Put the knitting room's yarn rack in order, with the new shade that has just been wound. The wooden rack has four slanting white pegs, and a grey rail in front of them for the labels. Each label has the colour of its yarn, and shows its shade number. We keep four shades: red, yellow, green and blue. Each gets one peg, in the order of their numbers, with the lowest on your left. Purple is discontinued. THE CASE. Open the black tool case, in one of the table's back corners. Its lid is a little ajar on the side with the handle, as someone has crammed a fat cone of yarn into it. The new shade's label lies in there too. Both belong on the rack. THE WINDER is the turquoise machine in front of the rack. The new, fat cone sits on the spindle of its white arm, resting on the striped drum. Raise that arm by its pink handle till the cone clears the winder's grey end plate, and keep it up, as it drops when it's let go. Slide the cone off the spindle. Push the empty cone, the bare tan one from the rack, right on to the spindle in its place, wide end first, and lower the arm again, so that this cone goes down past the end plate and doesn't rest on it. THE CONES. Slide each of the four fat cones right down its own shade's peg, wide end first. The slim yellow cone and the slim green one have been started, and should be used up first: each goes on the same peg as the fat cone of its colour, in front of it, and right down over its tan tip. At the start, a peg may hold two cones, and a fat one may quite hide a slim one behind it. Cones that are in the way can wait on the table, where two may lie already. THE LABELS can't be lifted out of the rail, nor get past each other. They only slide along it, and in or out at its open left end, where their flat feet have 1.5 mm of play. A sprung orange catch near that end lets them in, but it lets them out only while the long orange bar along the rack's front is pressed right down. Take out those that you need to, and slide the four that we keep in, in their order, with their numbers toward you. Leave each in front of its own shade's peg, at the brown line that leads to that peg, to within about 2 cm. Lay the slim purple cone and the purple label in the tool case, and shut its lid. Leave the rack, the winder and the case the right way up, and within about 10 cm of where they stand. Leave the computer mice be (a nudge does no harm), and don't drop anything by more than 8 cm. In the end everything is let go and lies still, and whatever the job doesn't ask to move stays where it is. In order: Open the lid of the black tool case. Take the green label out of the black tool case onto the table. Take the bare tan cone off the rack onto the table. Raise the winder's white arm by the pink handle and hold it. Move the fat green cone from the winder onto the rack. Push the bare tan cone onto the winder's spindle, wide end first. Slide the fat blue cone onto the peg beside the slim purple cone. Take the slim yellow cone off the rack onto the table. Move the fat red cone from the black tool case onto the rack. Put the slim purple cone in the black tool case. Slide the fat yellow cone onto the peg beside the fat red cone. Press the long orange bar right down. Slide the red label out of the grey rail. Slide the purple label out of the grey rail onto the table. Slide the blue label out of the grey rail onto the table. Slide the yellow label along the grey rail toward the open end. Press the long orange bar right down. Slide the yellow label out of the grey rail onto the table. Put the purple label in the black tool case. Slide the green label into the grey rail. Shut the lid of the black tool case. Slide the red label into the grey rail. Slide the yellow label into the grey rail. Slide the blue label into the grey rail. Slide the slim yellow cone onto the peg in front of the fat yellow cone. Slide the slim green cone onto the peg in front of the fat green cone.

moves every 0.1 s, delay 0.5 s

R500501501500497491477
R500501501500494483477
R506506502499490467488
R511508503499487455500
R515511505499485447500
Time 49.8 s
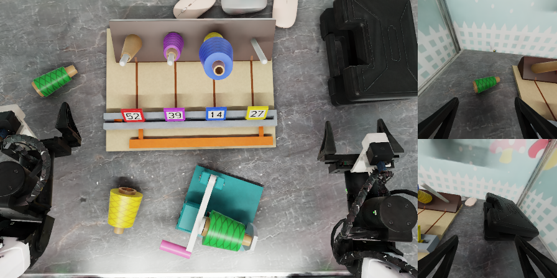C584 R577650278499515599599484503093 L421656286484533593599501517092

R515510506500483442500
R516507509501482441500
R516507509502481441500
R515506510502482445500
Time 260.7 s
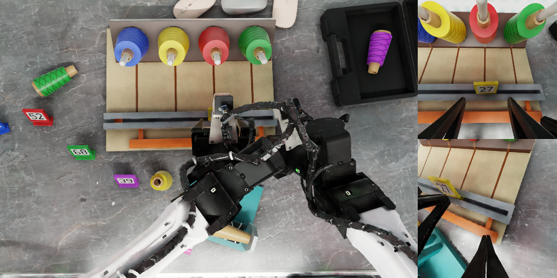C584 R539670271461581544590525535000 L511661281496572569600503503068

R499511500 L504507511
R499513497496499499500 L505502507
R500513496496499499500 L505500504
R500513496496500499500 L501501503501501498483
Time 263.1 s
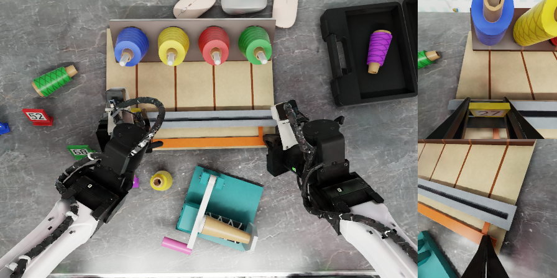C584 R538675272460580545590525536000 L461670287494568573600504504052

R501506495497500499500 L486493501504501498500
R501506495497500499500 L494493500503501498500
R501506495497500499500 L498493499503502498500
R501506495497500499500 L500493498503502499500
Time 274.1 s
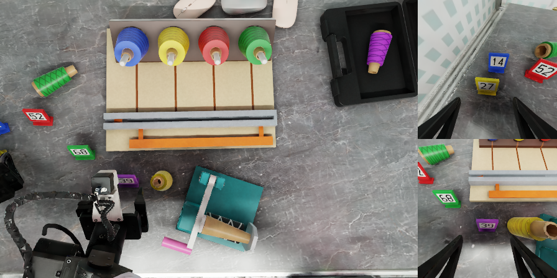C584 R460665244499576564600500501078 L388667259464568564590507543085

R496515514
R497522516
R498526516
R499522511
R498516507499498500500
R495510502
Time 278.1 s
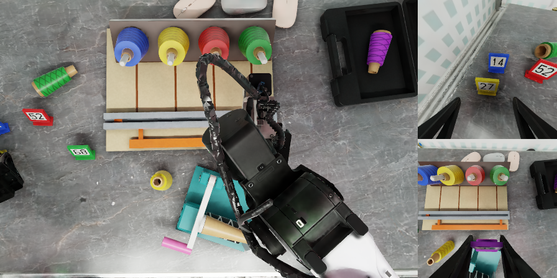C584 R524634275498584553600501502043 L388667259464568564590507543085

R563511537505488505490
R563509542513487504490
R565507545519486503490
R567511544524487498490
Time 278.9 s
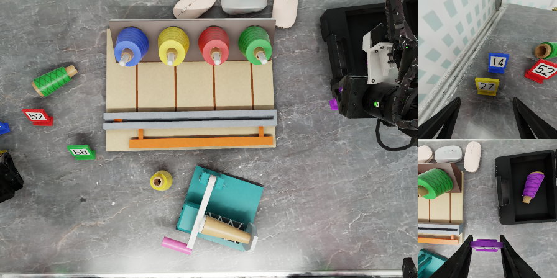C584 R578646296489589545599509506043 L388667259464568564590507543085

R531508525512497494490
R517507521510498496490
R509509517508498497490
R505505513507499498490
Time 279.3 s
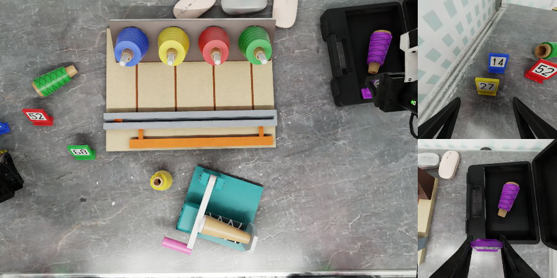C584 R600660303489582556599506512043 L388667259464568564590507543085

R503504509505499498490
R503498508505500499490
R503495507504500499490
R503496506503500499490
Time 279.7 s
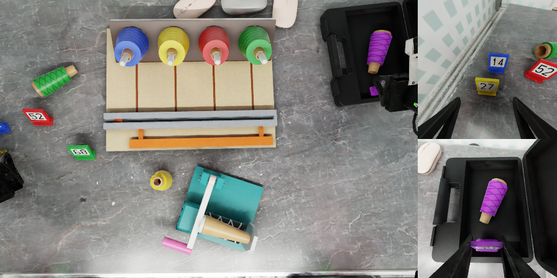C584 R606669306490579560599502513043 L388667259464568564590507543085

R503496506
R503496506
R503496505
R503496505
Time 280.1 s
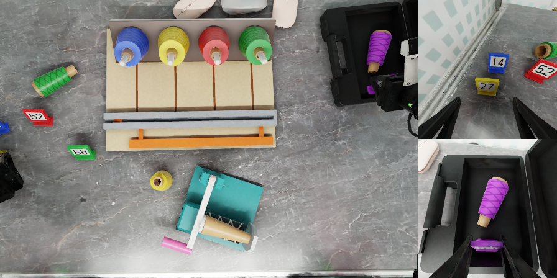C584 R606671307490578562599502514043 L388667259464568564590507543085

R503496504
R502496503
R502496503
R502496502
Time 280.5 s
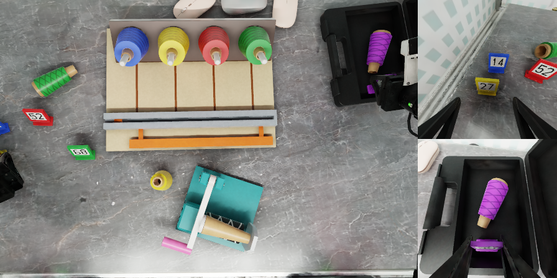C584 R606671307490578562599501514043 L388667259464568564590507543085

R502496502
R501496502
R501496502
R500497502
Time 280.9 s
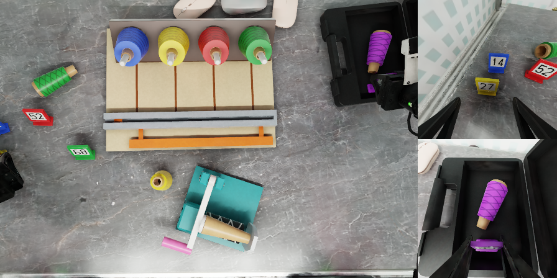C584 R607671308490577563599501514043 L388667259464568564590507543085

R500498501
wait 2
R500501500 L508502496498501499489
R499503500 L515505492496502498489
R500503500500500500540 L534503486494505497493
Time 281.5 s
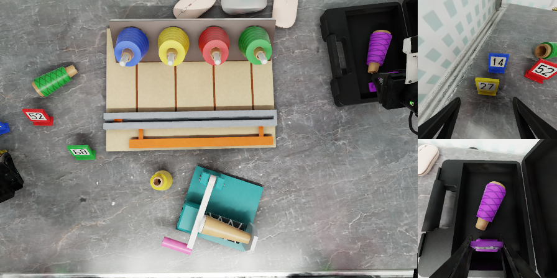C584 R607670308490577563599501514043 L388667259464568564590507543085

R500503500500500500540 L547503479493507496500
R499503500500500500538 L560499478493510495500
R499503499500500500506 L564498477493510496500
R499502496 L564500480493512496500
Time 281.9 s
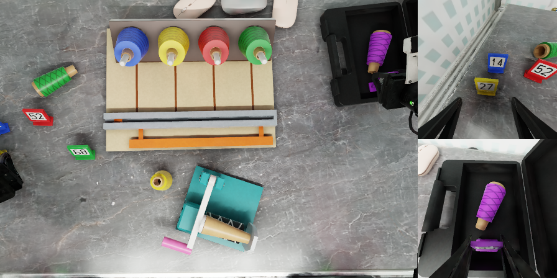C584 R607670308490577563599501514044 L390666259465567565591508541075

R498501493498499501500 L562498484494512497500
R498496487 L552497492496511497500
R498490481 L548494501499511497500
R498483477 L530499511501507498500
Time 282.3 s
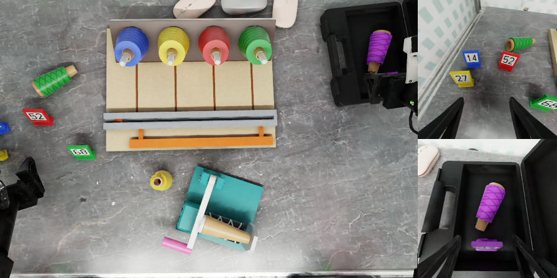C584 R607670309491576564599500514086 L410662257478567570597506525074

R498475475 L516505518501505499500
R498473481501500501500 L505506518501501499500
R497478485 L501506514500500499500
R495488488 L500501510
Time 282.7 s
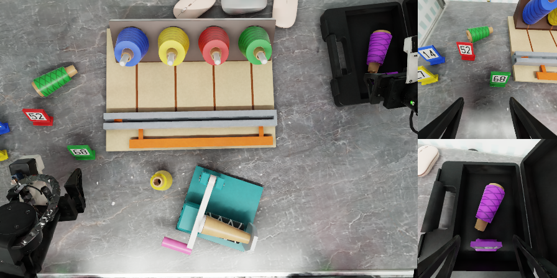C584 R608670308491577563599500514086 L432662254495571571600503504074

R494495489 L500499507
R494496490 L501497505
R495495491 L501498504
R495495491 L500499503
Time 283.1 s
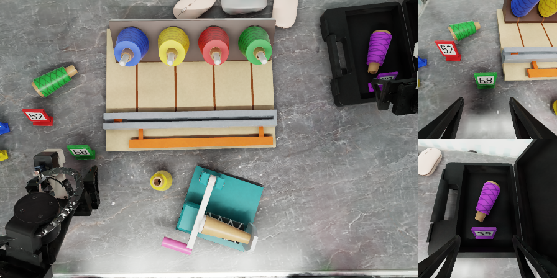C584 R609663304492576564599499513086 L436666257497573569600503500074

R495494491 L500499503
R496494493 L500498503
R498495496 L501498502
R499498499 L501497503
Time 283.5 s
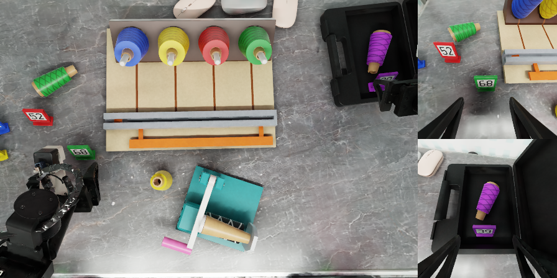C584 R609664303491577564599500513086 L436666258498572569600503500074

L501497502
R500502499 L500498502
hold
hold
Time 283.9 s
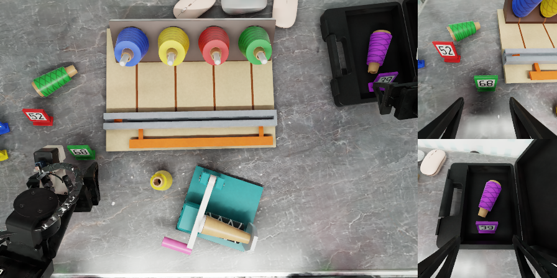C584 R608662301490577564599501514086 L436667258498573569600503500074

hold
hold
L500499503501499500500
L501498507503498500500
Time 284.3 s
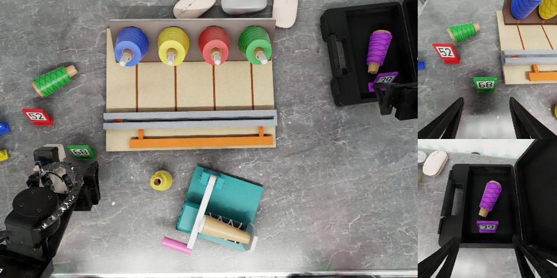C584 R608662301490577563599501514086 L436666258498572569600503500074

L501501512503498500500
L500503517503497499500
L499507519503497499500
L499507520504498499500
L500509518503499499500
L501509516
L501508512502500500500
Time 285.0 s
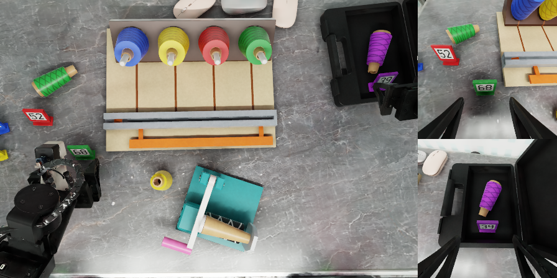C584 R608662301490577563599501514086 L436667260498572569600503500074

L500506508501500500500
L500502505
L500500503
hold
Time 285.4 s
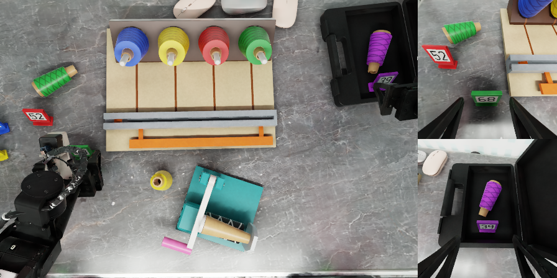C584 R608662301490577563599501514086 L435672265496572569600503502074

hold
hold
hold
L500501499499500500460
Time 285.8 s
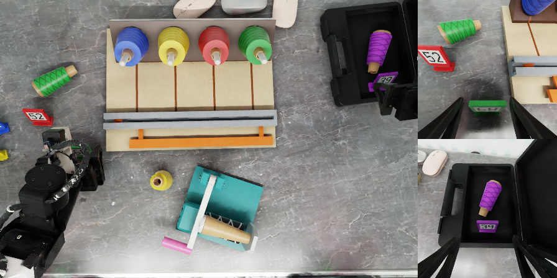C584 R608662301490577563599501514086 L435674267496572569600503502074

L500501499499500500460
L500501499499500500460
L500502499499500500460
L500502499499500500460
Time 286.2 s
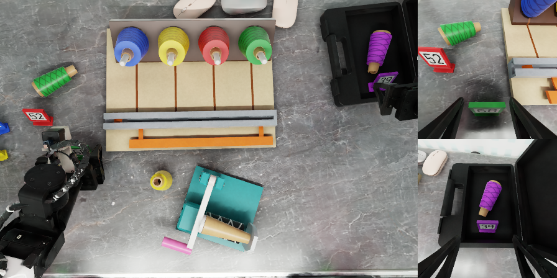C584 R608662301490577563599501514086 L435674268496572570600503502074

L500501499500500500460
L499500497498500501490
L498500495497500501490
L498493493496500501490
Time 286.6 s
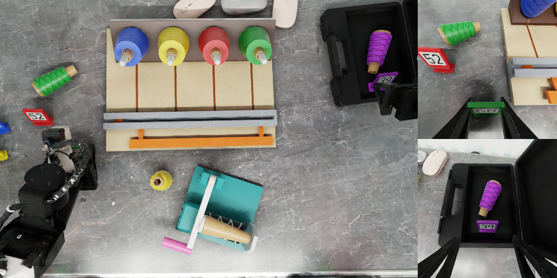C584 R608662301490577563599501514086 L435674268496572570600503502043

L498485492496500501490
L499474496499500501490
L501467501501501500490
L498475514503502500490
L494484526503502500490
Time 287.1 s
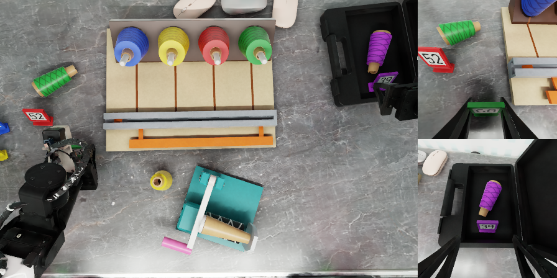C584 R608662301490577563599501514086 L435674267496573568600503502043

L487500538
L485509547501501500490
L491509541502500500490
L499505533503499500490
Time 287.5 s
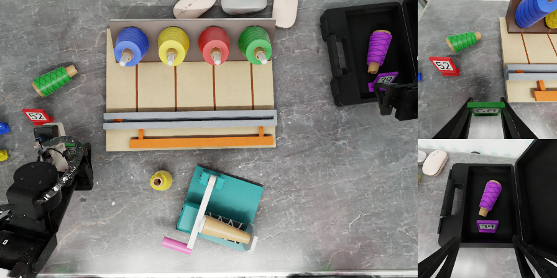C584 R608662301490577563599501514086 L436664269497571570600503502043

L513498520504500500490
L522496511503499500490
L526495505503500499490
L524496503503499499490
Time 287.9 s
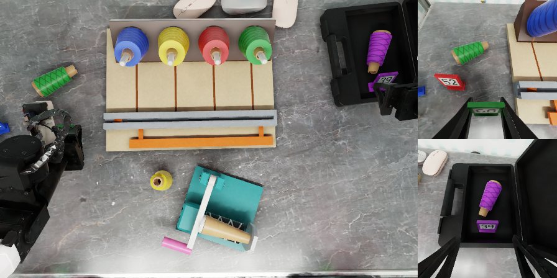C584 R608662301490577563599501514086 L429668281494574567600504505043

L516497502502498499490
L513498503
L508497503502497500490
L503497503502497500490
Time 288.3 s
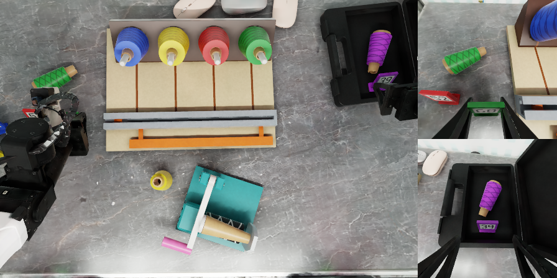C584 R608662301490577563599501514086 L435669285496573568600504502043

L500498502501497500490
L500498502
L500498502
hold
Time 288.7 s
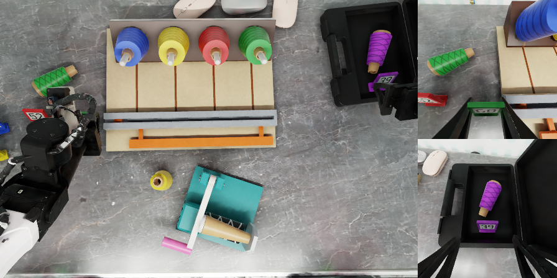C584 R608662301490577563599501514086 L439668285497573568600503501043

hold
hold
hold
hold
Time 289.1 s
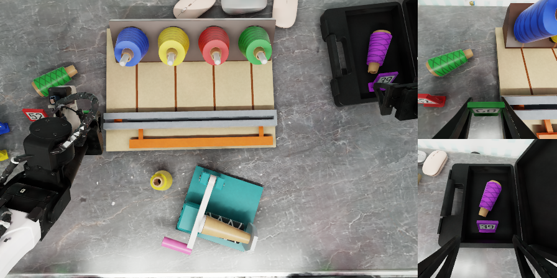C584 R608662301490577563599501514086 L439668286496572569600503502043

hold
hold
L502500500501501500490
L504500500
